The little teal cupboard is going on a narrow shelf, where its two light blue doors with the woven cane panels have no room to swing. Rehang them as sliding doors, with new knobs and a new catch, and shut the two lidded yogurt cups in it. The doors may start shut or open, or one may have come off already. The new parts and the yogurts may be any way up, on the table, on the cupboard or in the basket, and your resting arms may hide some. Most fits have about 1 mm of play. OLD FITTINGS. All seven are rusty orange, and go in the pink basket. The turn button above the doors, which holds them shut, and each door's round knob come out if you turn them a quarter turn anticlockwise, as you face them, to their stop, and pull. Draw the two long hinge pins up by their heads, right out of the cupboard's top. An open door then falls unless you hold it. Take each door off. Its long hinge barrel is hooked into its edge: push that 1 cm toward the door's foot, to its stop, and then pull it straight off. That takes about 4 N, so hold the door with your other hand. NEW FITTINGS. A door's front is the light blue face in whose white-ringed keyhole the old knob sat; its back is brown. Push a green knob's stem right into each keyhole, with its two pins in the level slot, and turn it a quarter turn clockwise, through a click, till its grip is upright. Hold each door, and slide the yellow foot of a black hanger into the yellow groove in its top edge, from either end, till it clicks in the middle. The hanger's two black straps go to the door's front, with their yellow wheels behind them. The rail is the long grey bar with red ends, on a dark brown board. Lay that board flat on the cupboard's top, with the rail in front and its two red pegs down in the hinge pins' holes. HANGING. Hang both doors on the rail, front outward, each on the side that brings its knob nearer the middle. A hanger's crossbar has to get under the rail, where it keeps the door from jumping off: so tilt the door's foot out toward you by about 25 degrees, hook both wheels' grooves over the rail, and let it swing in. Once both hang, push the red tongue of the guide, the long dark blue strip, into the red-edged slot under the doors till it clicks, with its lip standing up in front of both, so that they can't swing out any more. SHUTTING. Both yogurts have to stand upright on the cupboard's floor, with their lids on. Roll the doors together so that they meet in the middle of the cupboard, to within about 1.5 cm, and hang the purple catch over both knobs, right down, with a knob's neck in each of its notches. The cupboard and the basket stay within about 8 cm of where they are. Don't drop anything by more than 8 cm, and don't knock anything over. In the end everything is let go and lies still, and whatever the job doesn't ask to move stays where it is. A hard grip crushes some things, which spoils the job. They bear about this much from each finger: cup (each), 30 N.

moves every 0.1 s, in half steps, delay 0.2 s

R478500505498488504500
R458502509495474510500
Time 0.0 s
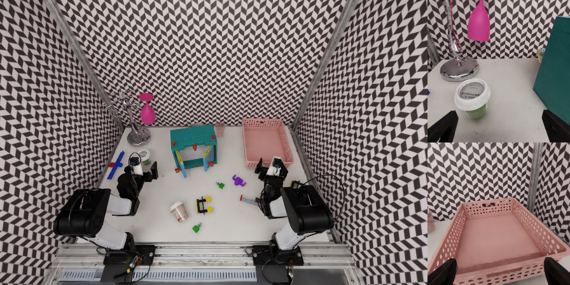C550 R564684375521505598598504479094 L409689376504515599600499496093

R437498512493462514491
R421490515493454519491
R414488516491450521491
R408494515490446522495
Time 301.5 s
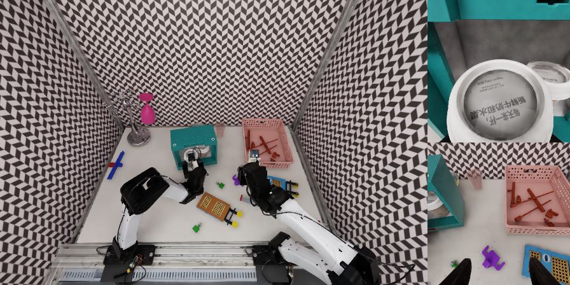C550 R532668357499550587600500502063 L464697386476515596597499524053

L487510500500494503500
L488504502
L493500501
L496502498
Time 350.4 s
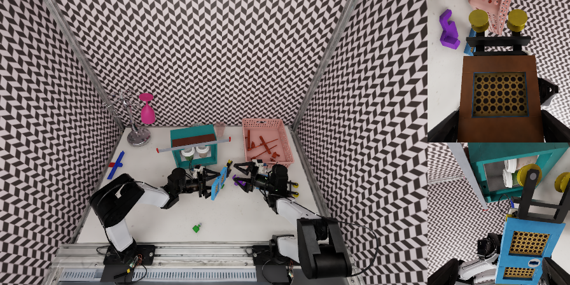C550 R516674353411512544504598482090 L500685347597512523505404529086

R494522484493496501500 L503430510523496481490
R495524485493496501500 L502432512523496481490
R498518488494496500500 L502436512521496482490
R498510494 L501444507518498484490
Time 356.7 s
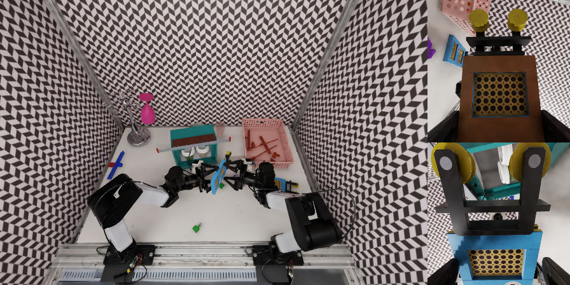C550 R505678356409512539503597477090 L500676350596502528496402521086

R510494497 L503500492
R510494497 L502500493
R509494498 L502500496
R506496500
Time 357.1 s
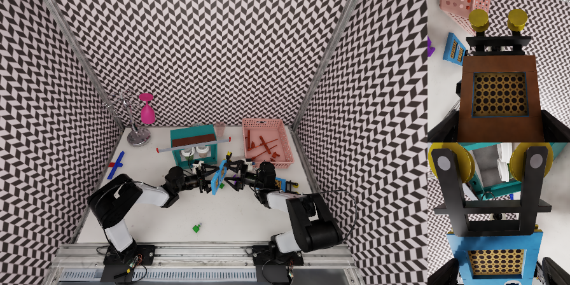C550 R506678355408512537503597477090 L500676350596501527496402521086

R504498502
R504500502 L500504500
R503500503 L500506500
L500506500
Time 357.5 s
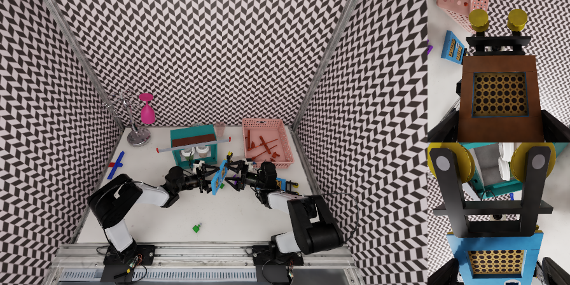C550 R506678355408512537504598478090 L501676349597501526496402520086

L500506500
L500504500
L500504500
L500504500
R506498500 L500504500
R510498502 L500504500
R508498501 L500504500
R506498500 L498504501
L493502514500492500490
L485504526497488500490
L485504526497488500490
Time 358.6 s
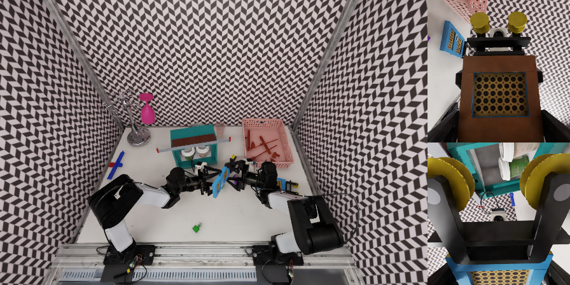C550 R507677355408512536504598479090 L503676346598501520497402519086

L487504524497488500490
R504500502 L490504519497490500490
L490504519497490500490
L490504516497490500490
L493504514497492500490
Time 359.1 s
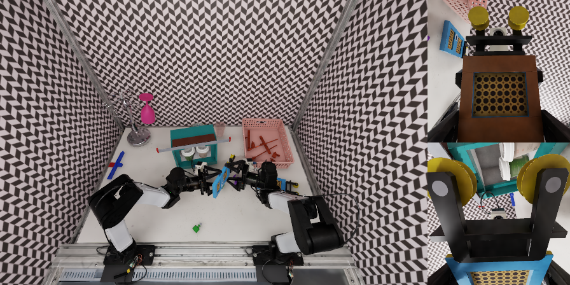C550 R507677355408511537504598479090 L503676346598501521497402519086

L497504508
L497504503
hold
hold
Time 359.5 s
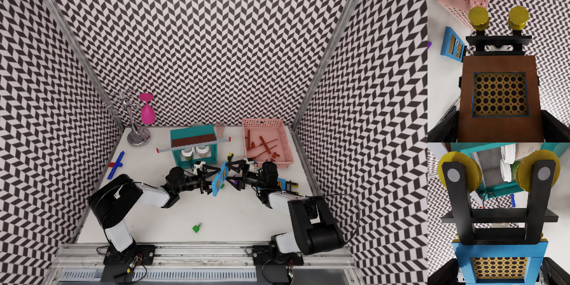C550 R508677355408511537503598479090 L502676348597501524496402520086

hold
hold
hold
R493502501
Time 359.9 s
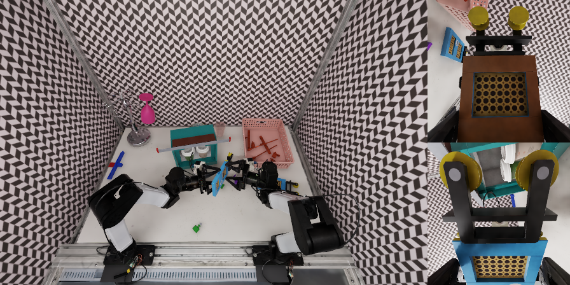C550 R508677355408511537503598479090 L502676348597501525496402520086

R487502503
R487502506
R485502507
R480502507
R480500507
R485498507
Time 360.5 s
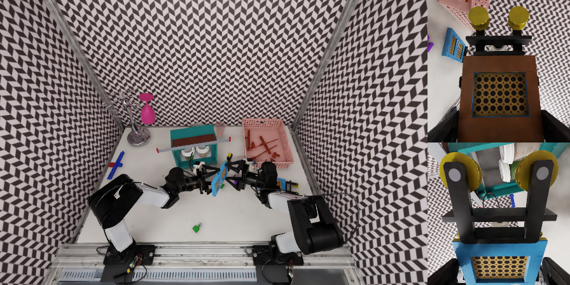C550 R507678356408512538504598479090 L501676348597501525496402520086

R492496509
R494496508
R492496506 L503496500
R492496506 L503496500
